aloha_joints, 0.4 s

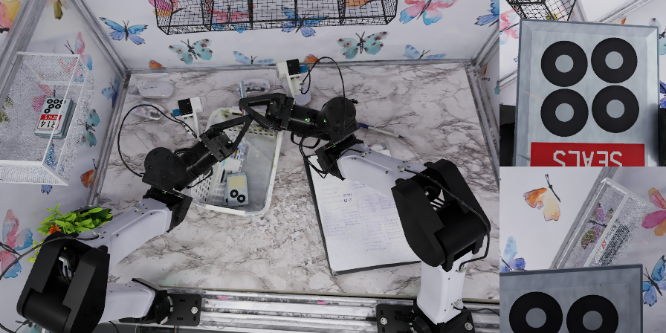R joints 32 118 74 63 -48 78, 389 82 301, 16 96 23, 47 13 -87, 75. L joints -20 84 35 61 31 -69, 355 84 290, 61 -78 17, -46 -17 87, 57. Camera 0 -5 854, 41 12 -90, 5 -99 -11
[-0.354, 1.473, 0.608, 1.073, 0.549, -1.198, 0.61, 0.560, 2.062, 1.289, 1.105, -0.829, 1.356, 0.80]

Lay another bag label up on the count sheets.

[-0.430, 1.418, 0.644, 0.627, 0.633, -0.738, 0.49, 0.335, 1.887, 1.240, 0.493, -1.148, 0.833, 0.38]
